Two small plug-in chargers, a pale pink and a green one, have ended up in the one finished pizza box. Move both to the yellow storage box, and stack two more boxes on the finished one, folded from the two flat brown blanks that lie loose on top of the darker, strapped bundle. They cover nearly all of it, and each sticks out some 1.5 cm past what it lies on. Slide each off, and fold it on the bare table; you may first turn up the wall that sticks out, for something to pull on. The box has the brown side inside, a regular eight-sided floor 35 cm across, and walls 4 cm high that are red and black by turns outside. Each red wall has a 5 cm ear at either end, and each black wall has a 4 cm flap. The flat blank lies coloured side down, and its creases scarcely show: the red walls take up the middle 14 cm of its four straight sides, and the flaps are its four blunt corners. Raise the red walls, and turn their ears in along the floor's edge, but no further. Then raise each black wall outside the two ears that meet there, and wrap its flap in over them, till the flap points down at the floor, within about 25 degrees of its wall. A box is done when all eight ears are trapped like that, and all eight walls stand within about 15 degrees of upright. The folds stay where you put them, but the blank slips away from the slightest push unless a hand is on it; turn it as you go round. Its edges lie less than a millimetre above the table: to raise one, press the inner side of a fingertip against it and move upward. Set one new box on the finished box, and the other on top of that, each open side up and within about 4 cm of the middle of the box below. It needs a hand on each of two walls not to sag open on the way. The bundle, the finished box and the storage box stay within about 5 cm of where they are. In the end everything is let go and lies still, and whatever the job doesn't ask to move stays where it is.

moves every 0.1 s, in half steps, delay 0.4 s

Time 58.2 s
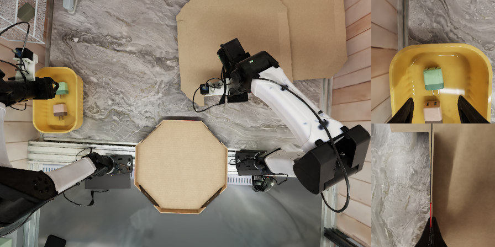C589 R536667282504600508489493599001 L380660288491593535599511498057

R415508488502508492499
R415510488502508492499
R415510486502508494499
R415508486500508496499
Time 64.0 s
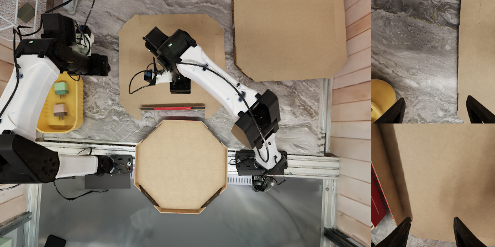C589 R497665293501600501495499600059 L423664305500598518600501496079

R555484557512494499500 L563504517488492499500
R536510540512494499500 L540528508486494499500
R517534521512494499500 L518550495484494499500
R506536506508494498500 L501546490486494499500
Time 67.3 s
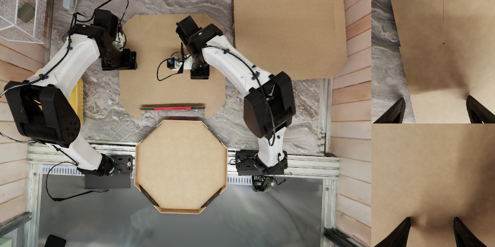C589 R511681307499599510494489599059 L440682311504600504600496499078

R496526496 L514510497498502502493
R496526496 L516510497496502502490
R496528496 L516510497496502504493
R496526496 L512510497496502504490
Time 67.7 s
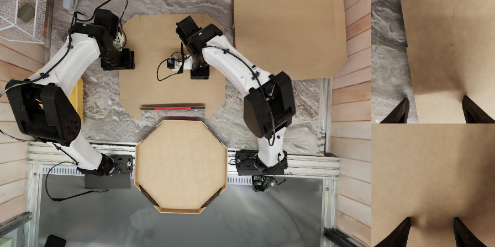C589 R511681307499599511494489599059 L439682312501600503600499501065

R496526496 L508510496498502506494
R496526496 L506510496499502510494
R496528496 L508510496497502516500
R496528496 L508506496497502528500
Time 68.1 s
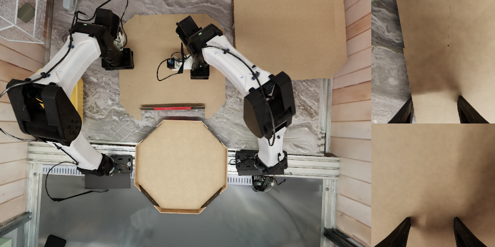C589 R511681307499599511494489599059 L440682312501600502600499501054

R496526496 L510502495496502538500
R496526496 L508502496496502544500
R496526496 L506500496496502548500
R496526496 L506506496499502524500
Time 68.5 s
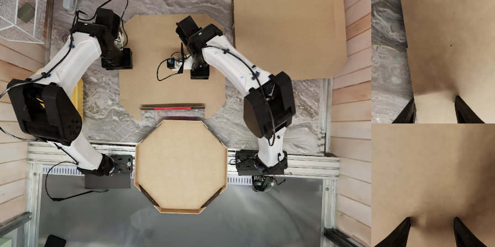C589 R511681307499599511494489599059 L439682312496600502600504502049

R496526496 L506512496500502498500
R496526496 L504518496499500472517
R496526496 L504522496500502458517
R496526496 L512520495498502454510
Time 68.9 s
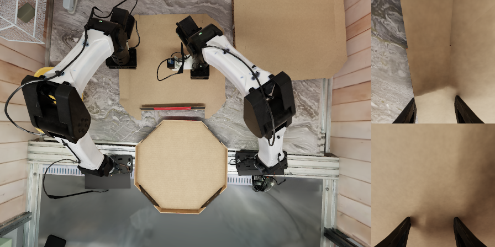C589 R511681307499599511494489599059 L440680312476597502597524501049

R496526496 L524518497500506458500
R496528496 L530512496499508472485
R496526496 L534506498501508484485
R496526496 L532492498501506488489
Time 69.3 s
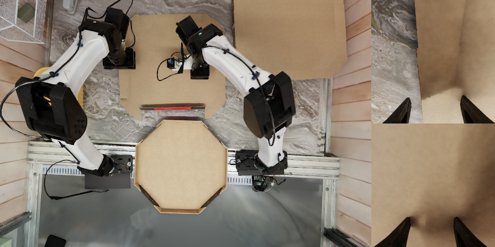C589 R511681307499599511494489599059 L438681312490599502599510503064

R496528496 L526480497499506490500
R496526496 L526464497501506482500
R496526496 L526448499503506474500
R496526496 L532442498502504468495
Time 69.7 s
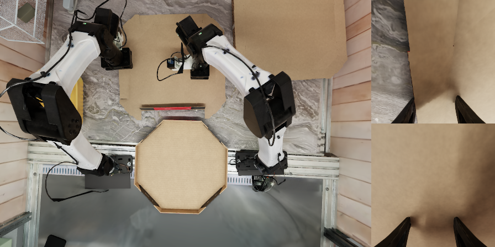C589 R511681307499599511494489599059 L439682312501600501600499503049

R496528496 L542434498504504464495
R496526496 L542440500505506476489
R496526496 L538450502505506488491
R496526496 L530466502506506506485
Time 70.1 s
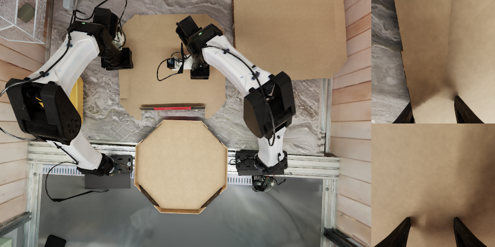C589 R511681307499599511494489599059 L440681311508600500600492503047

R496526496 L522480503505506520489
R496528496 L516482503505506522494
R496526496 L504486506505502520487
R496526496 L492494506505500518487
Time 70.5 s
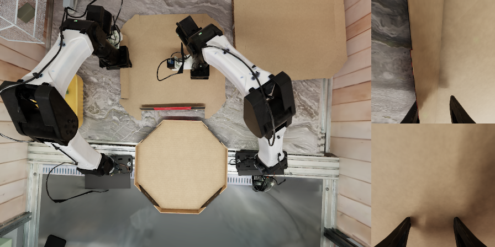C589 R511681307499599511494489599059 L442679311514599499599486503032

R496526496 L488498507503500518492
R496526496 L488502507503502518500
R496526496 L494502504503502516500
R496526496 L496498504505502512492
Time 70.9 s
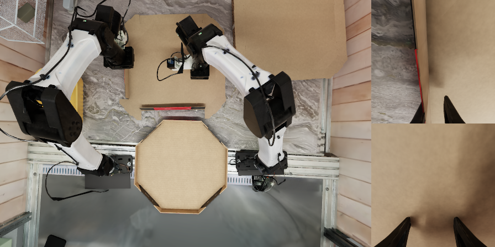C589 R511681307499599511494489599059 L444678311506600500600494501015

R496526496 L496494506504502508492
R496526496 L498494506504502506490
R496526496 L496494504504502506500
R496528496 L494494504502500508500
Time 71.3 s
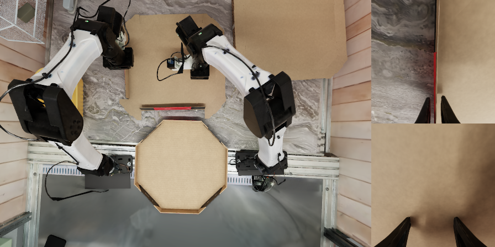C589 R511681307499599511494489599059 L442680311501600499600499501009

R496528496 L494494504502500508500
R496526496 L494494504502500508500
R496526496 L494494504504500508514
R496526496 L494494504502500508513
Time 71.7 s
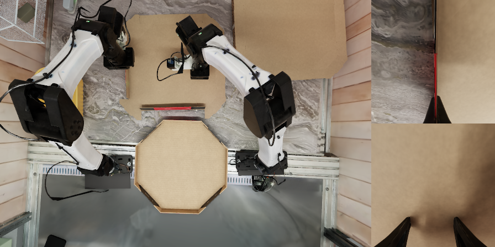C589 R511681307499599511494489599059 L443680311502600500600498500001

R496526496 L494494504502500506510
R496526498 L500494502
R496526496 L504494502
R496526496 L504494502
R496526496 L504494502
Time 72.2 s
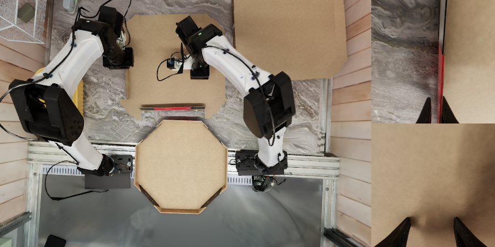C589 R511681307499599511494489599059 L441680311498600500600502501013

R496526496 L504496502
R496526496 L504498500
R496526496 L504498498
R496526498
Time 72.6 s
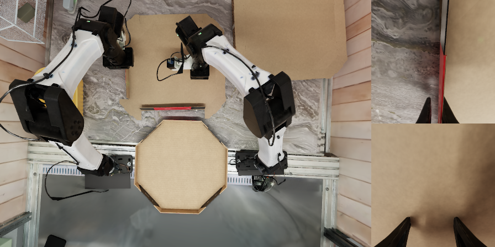C589 R511681307499599511494489599059 L441679311498600501600502501013

R496526496
R496526496
R496526496
R496526496
R496526496
R496526498
R496526496
R496526496
R496492498 L500460500500486500500
R496460496 L500420500500474500500
R479464513 L500392502502466500500
R465470528 L500382500504464500500
R462480532 L497398490500466500500
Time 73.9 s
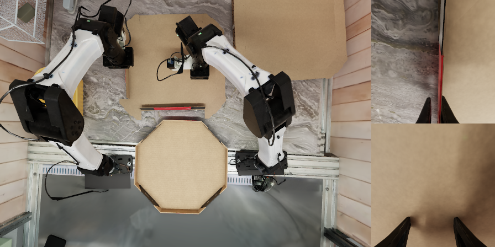C589 R511681307499599511494489599059 L442679311498600500600502501013

R481492511496500496500 L488440455496464500487
R500494492492502494500 L478478425494464502487
R509488484494502494500 L474498415494466502500
R505486490 L474502421498466500500
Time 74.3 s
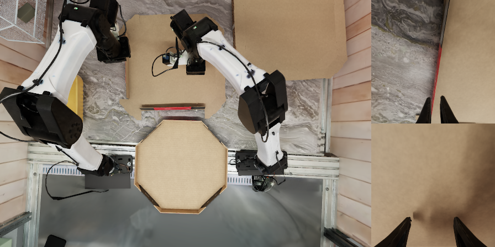C589 R505679314498599513492487599059 L442663314498600504599501516013

R504488494 L472504431504464500500
R504490494 L475508439504466500500
R504494494 L473508439506466500500
R504496494 L473508439508464500500
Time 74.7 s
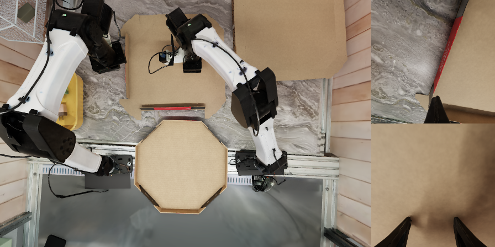C589 R504681313500599510492490599059 L440660301498600499595503530000

R502498494 L471510441506466500500
R504500494 L478526469506462500500
R504502492 L488544497506464500500
R504504492 L492558508504466502500
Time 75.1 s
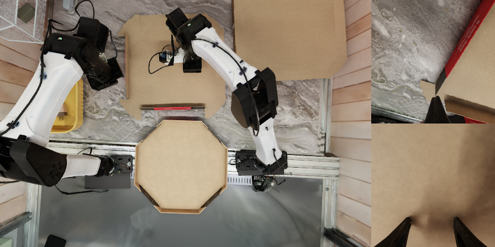C589 R504681314500599511492489599059 L437662288498600498590503543000

R504504492 L493544510502474502500
R504506492 L493540512502476502500
R504508492 L493538510502478502500
R504508492 L492542504500480502500
